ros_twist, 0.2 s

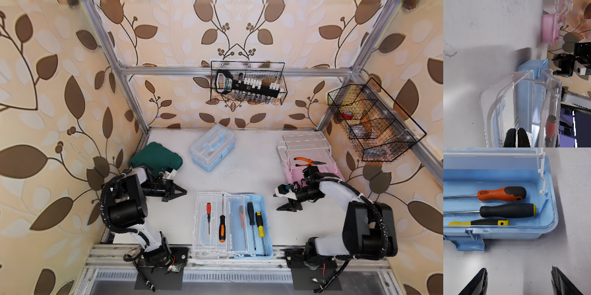R 204 -186 93, -3 76 -65, 100 2 -1, 55. L 242 238 107, 12 -90 -42, 0 -42 91, 0. Camera -130 60 882, 64 1 -77, 1 -100 0

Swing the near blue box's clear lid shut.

right_twist: {linear: {x: 0.000, y: 0.000, z: 0.000}, angular: {x: 0.00, y: 0.00, z: 0.00}}
right_gripper: {position: 0.055}
left_twist: {linear: {x: -0.062, y: 0.006, z: -0.030}, angular: {x: -0.13, y: 0.14, z: 0.04}}
left_gripper: {position: 0.000}
